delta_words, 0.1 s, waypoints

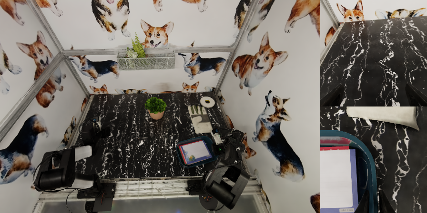R 339 829 343, -11 91 40, 98 2 22, 16. L -407 799 488, -7 45 89, 100 8 4, 93. Camera 884, -1 77 64, 100 1 0

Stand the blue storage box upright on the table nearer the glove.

R left 1 near 2 tipaway 0 open 27 L right 0 tipaway 0
